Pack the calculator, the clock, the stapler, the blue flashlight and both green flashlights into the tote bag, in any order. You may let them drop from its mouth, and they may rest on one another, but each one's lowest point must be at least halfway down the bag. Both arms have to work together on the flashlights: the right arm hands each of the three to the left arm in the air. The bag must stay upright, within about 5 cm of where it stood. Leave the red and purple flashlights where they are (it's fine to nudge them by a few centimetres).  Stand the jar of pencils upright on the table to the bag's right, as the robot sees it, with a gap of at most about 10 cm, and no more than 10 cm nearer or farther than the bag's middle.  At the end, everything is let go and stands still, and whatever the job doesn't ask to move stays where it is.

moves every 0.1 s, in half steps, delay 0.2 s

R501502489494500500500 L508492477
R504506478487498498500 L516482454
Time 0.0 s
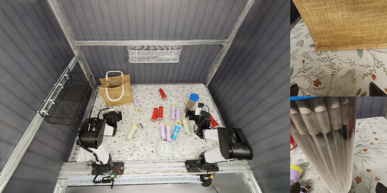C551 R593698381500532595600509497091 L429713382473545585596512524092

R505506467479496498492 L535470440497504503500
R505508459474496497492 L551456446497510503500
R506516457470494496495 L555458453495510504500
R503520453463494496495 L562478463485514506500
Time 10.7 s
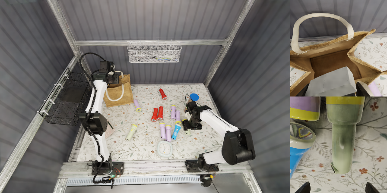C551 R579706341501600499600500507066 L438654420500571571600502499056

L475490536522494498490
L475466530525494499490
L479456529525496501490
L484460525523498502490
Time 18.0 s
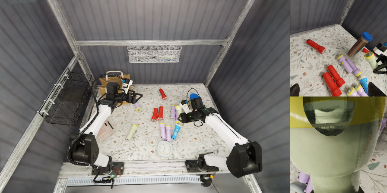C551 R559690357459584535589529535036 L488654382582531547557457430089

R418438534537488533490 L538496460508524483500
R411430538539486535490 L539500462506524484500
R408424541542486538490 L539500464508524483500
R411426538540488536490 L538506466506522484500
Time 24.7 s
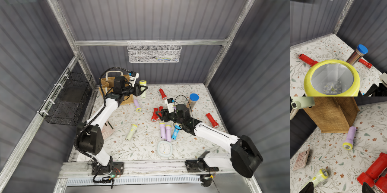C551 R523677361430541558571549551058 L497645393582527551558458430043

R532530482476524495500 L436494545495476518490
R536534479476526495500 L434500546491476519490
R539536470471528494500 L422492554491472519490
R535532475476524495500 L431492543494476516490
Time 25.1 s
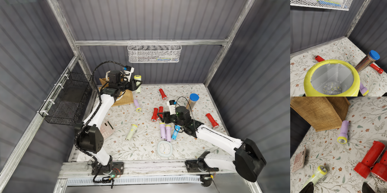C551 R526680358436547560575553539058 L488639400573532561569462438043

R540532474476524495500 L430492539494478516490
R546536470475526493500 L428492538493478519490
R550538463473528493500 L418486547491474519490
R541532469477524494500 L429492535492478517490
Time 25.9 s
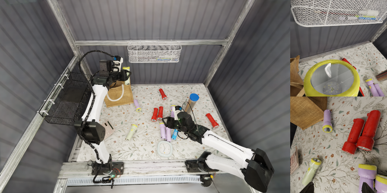C551 R535685348447560560581558513055 L467630412551543575586471459042

R556538457474526491500 L426518532491476519490
R564542448470528490500 L422528533490472522490
R568542441470530490500 L420524542492470523490
R573542435468532489500 L416534541493468525490
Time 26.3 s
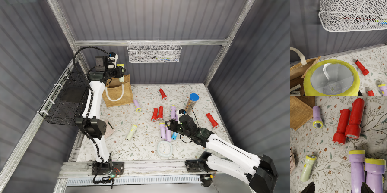C551 R541688342453566559581558499055 L457629418537548580593477470042

R578546432467532487500 L415544539493468525490
R585548428465532485500 L415548539495468524490
R587556427465534485500 L418556540497468526490
R587562427465534485500 L421560544500468527490
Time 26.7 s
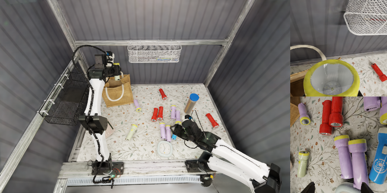C551 R549691332459573555580558482055 L447633423520553582598486485042

R579564436468530484500 L429560543501472525490
R555568467477522484500 L446556536504480520490
R534566494483516486500 L461548532506488513490
R518558511490512488500 L472544525507492510490
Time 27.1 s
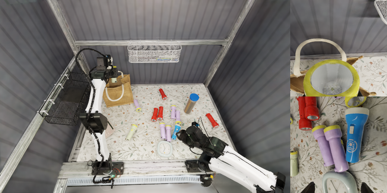C551 R557697323466580550577554466055 L439643428505557582600495498042

R507542519496508493500 L476522519510494507490
R501522516 L479494514514496506490
R501510512 L482476511516496506490
R502504508 L484472509516498506490
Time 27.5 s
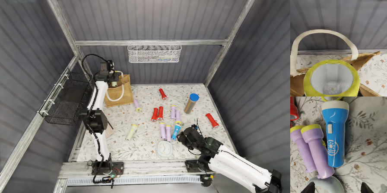C551 R559705324471583547578549461055 L438656430501561579600498500042

R507504504 L483478505514498504490
R509506502498502492500 L484482503512498505490
R510508499498502492500 L485480500512498505490
R512508499498502492500 L485476500512498505490
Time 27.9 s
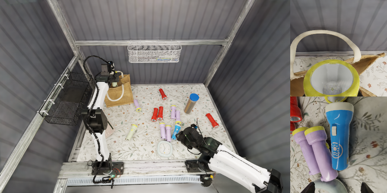C551 R558705325470582549577551461055 L438658432501559580600498500042

R510504499498502494500 L485472500514498504490
R510504499 L485464500514498504490
R510504499 L485462498511498503490
R508502500 L485458498511498503529
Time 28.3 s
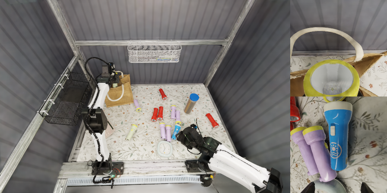C551 R558705325471583548577550461055 L437661432501559581600498501042

R506500500 L485460498511498503529
L485460498511498503526
L486462496511498503500
L486468496509498504500
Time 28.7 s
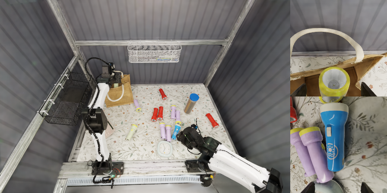C551 R559706325473584547578548460055 L437660432501558581600498501070

R499496502 L491482496
R499496502 L496504499
R496498501 L498522501494500502500
R496498501 L500526500492500500500
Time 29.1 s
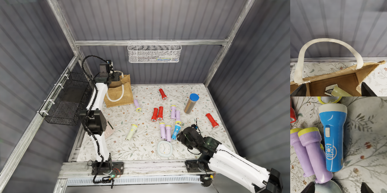C551 R560706325473584547578548460055 L436652432499552585600499501070

R496496501 L500520500494500500500
R496496501 L500518500
R496496501 L500518500
R496496501 L500518500
R499496502 L501516502
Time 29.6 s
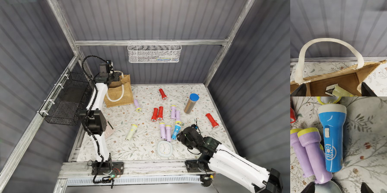C551 R560706325473584547578547460055 L436653432499553585600500501070

R499496502 L501514502
R499496502 L501512504
R496498501 L501510504
L501506504
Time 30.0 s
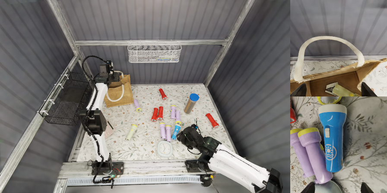C551 R559706325473584548578548460055 L436654431499554584600500501070

hold
L501496502
L500492500
L500494500
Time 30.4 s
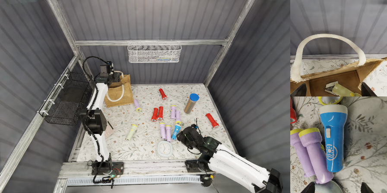C551 R559706325473584548578548460055 L436656432499555583600500501070

L500494500
L500494500
L500494500
L500494500
L500494500
L500494500
L500494500
L500494500
L500494500
L500494500
R495508506494498495500 L502482493
R489516512488498493500 L504472484502502499500
R479528523480496489500 L511462474501504498500
R473530531476496488500 L519452463503506497500
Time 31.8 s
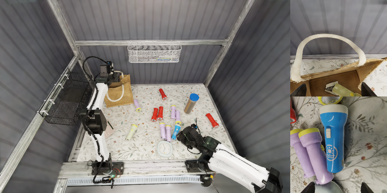C551 R559707326475586545579545458055 L436656432499555583600500501070

R472536531483494492500 L536442450504514493500
R473538529491492498500 L553436439505520490500
R479540523499494502500 L570452434504524486506
R483540520501494504500 L581474435499528484506
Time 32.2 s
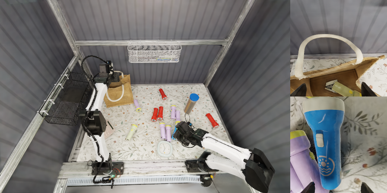C551 R556715330483593533582532453055 L437650428502554584600498499070

R491544511 L591492440499532482506
R495542506 L593494446498534480500
R498528501 L589492447500532479500
R499516498 L588482445504532478500
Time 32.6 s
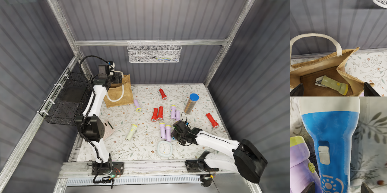C551 R553720333482593533582533454055 L447649419515554583599492487078

R504514493 L588480443507534479505
R507516490 L586478444508534479505
R509516487498496499460 L584478445508534479505
R509516487495496497460 L582480445506534477500
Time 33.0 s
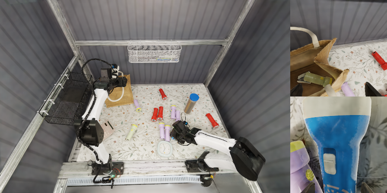C551 R552720335480592535582535455055 L457649413531553579595483474083

R510486485495498497465 L580482444506534477500
R513460482495498497468 L579484442506534477500
R514432483499498498468 L571486444507532479500
R507406496506496500468 L564484448507530481500
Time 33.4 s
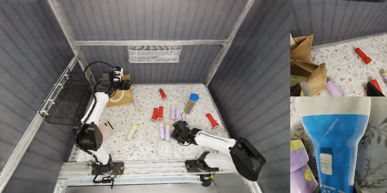C551 R553720333480592533583534455033 L466649406546548575589475461085

R503394503511494501490 L558482454508528483500
R504424501506494498490 L546482464506522486500
R503432510516488497490 L550486456506524486500
R500432523527482499490 L556490448506528484500
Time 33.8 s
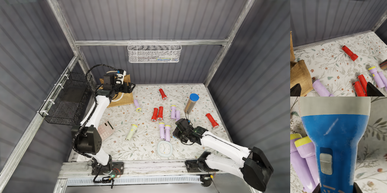C551 R553706334477590537583539459033 L472650401557544570583470452085

R490418538540476503490 L561494437505532480505
R483404555550472508490 L564492434505534480505
R472404562553470510490 L562490434506534477500
R465404566555470511490 L562490434507536479500
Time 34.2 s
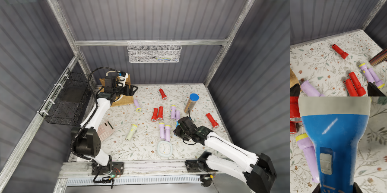C551 R553700335472586544586542472033 L478651395566540564575465444089

R452402566558466512490 L560492433508536479500
R447398567561466516490 L557492431508536479500
R440398567561466518490 L555494430506536477500
R438402566562466520490 L553494431508538477500
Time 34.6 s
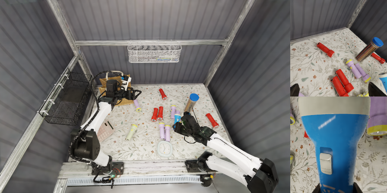C551 R549692343463575555588548494033 L485653388577533554563460434089

R433410565561466518490 L551494433508536479500
R430418562559466518490 L554498434507534481500
R424420561561464518490 L556498440507532481500
R422416562562464520490 L556498442507532481500
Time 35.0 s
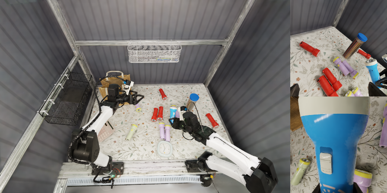C551 R542685351450559564584551519033 L491656381587525543550455426089

R416412562564464521490 L559500458506524486500
R413410560567466522490 L564504475505518490500
R408410558567466524490 L565512487503512495500
R407408554567464524490 L560524499499508496500
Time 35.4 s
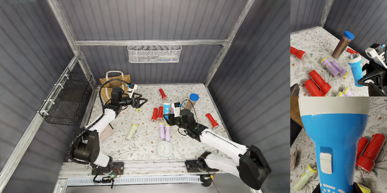C551 R531682360437543565577549542033 L499656376592517535539455419089

R429410537557472523490 L540522501
R433406536550478523490 L532514503
R433402536546484522490 L528506504
R434412538539488520490 L530508502
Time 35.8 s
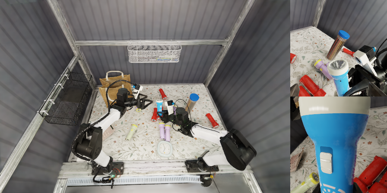C551 R522683366427530562568543559033 L506659376593517532536454419089

R445426526532490518490 L528508502
R462432513525492516490 L530506504
R475434507523494514490 L533502505
R478436504520494513490 L535502505
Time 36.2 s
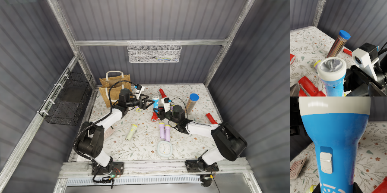C551 R516680371424523562565540565033 L509661377593517532536454419089

R480440504518494511490 L526500503
R480444502516494512490 L524498504
R480446502516494512490 L524498504
R484454501513496511490 L528498502
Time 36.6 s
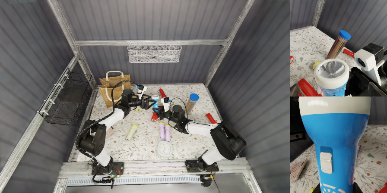C551 R515678371424520562564539566033 L512662378593517532536454419089

R490470501508498506490 L530502502
R496488501 L525502501
L519500501
L514498498
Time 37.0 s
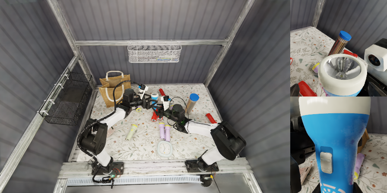C551 R513672372422513561561537570033 L515662379593517532536454419089

L512496499
L514496498
L513496496
L512498497
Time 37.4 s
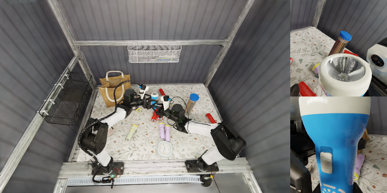C551 R513672372422512561561537570033 L515662379593517532536454419089

L506500498
hold
hold
hold
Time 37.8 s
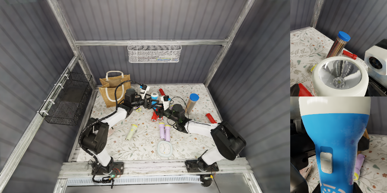C551 R513672372422512561561537570033 L517662379594516531535454418089

hold
L500498500500500500460
L500500500500500500460
L499500498500500500460
L498500501500500500460
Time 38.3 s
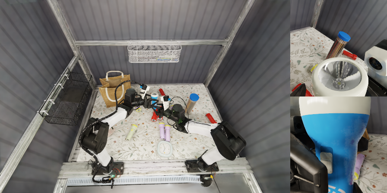C551 R513672372422513561561538570033 L517662378594516531535454418050

L495502504500498500460
R499496498 L497502503500498500462
R499496498 L497502503501498502462
R499496498 L497502503501498502462
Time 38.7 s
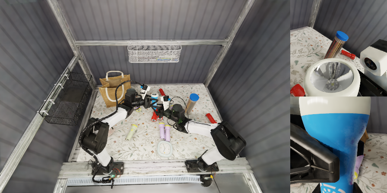C551 R513673372422514562562538569033 L518662378594516529533454418040

R499496498
R499496498
R499496498502498501526
R499496498502498501526
R499496498502498501523
hold
R502506499 L501496496
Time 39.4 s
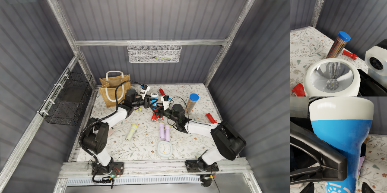C551 R513671372422512561561537570057 L517662379593517532536454419040

R502508499 L501494496
R502508499 L501494496
R520510484 L485474500
R538512466498502499500 L468454505
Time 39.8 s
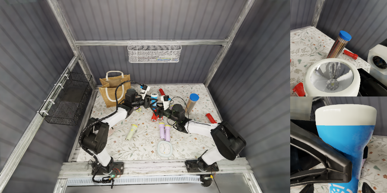C551 R512671372421511561560537571057 L517663379593517532536454419040

R530520452488506495500 L453434516501496502490
R510524447483508492500 L445420520501492504490
R495534454474512491500 L447414517502490506490
R496548466474512489500 L462432505502496506490
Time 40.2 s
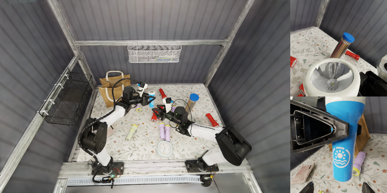C551 R515669365421511561560537571057 L511658384592519535540454421040

R490560478467518487500 L461446509498490509490
R479560485465522485500 L457456517496486514490
R463556481462524484500 L446452530494478516490
R474540495471522487500 L453456526498480513490
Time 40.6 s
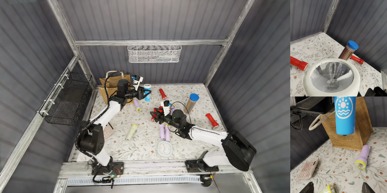C551 R511674358423521560563542566057 L504648388589522541546456423040

R477544500469526486500 L450468529496478516490
R477554498466526483500 L447482534491476519490
R464556490461526482500 L437478543492470521490
R463556486461526480500 L430482552492466521490
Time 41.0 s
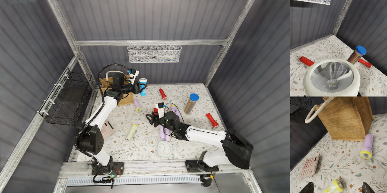C551 R503676355428531562569546556057 L496639393582528550557461428040

R469558486461528480500 L425496551490466522490
R475560486460530478500 L427506550486466523490
R477560484460530478500 L425512551486466523490
R479560483460530476500 L422512547488466522490
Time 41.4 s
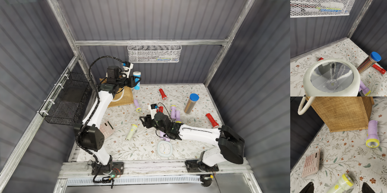C551 R493678351434544561574550544057 L485632402569534563572467439040

R485560484462528478500 L423514543490466522490
R488560481462528476500 L419516542490466522490
R490562478462528476500 L417518543490466522490
R491558477464526475500 L420520542492466521490
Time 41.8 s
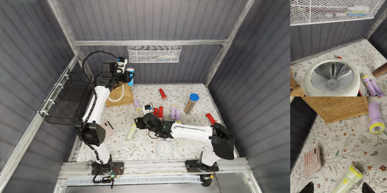C551 R486682348442558557580552529057 L473631409554542573584473453040

R493558477464526475500 L418526540492466521490
R500558477463526473500 L415530539492466521490
R500558477463526473500 L415530539493466519490
R503558474463524473505 L411532538495464518490
